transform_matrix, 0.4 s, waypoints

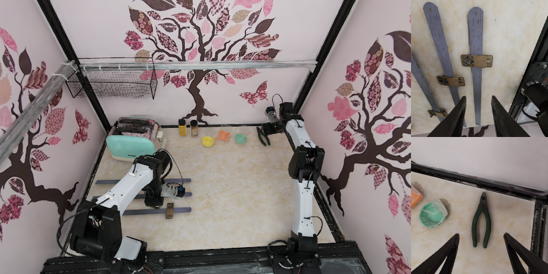R 616 -336 94, 54 16 -83, 28 -96 0, 73. L 195 239 101, -9 1 -100, -100 -2 9, 40. Camera -147 64 889, 67 -3 -74, -3 -100 2
right matrix: 0.792 0.283 0.541 0.616 0.232 -0.959 0.162 -0.336 0.565 -0.002 -0.825 0.094; gripper: 0.073
left matrix: 0.019 -0.995 -0.095 0.195 -1.000 -0.020 0.015 0.239 -0.017 0.094 -0.995 0.101; gripper: 0.040

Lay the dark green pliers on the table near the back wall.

done
